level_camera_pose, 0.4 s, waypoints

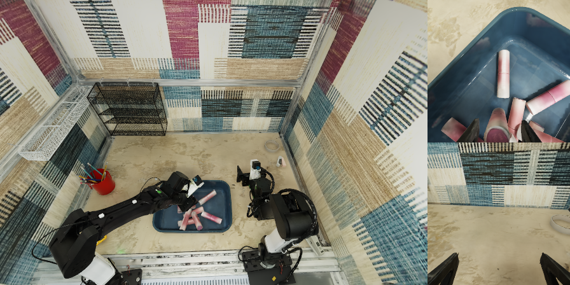R 185 780 523, -16 12 98, 99 4 16, 94. L -82 809 371, 46 82 35, 60 -1 -80, 47. Camera 911, 1 75 66, 100 -2 0
R546695381484512598599504516094 L479702343546582535560499420047

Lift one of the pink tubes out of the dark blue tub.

L479704343545582535562500421046
